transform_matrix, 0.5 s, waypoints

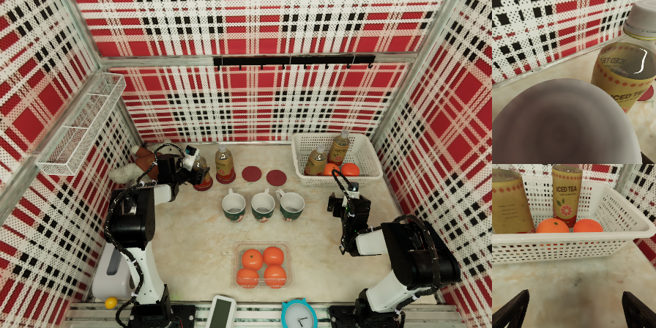R 387 -333 94, 91 -24 -34, -22 -97 12, 94. L 528 243 114, 78 -48 -41, -53 -85 -1, 73. Camera -116 34 898, 64 2 -77, 1 -100 -2
right matrix: 0.360 -0.217 0.907 0.387 0.033 -0.969 -0.245 -0.333 0.932 0.118 -0.342 0.094; gripper: 0.094
left matrix: 0.343 -0.527 0.778 0.528 -0.227 -0.850 -0.476 0.243 0.912 -0.013 -0.411 0.114; gripper: 0.073

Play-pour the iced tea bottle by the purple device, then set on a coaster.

right matrix: 0.358 -0.200 0.912 0.391 0.025 -0.974 -0.223 -0.326 0.934 0.103 -0.343 0.102
left matrix: 0.353 -0.525 0.775 0.527 -0.229 -0.851 -0.472 0.243 0.907 -0.011 -0.421 0.112; gripper: 0.094
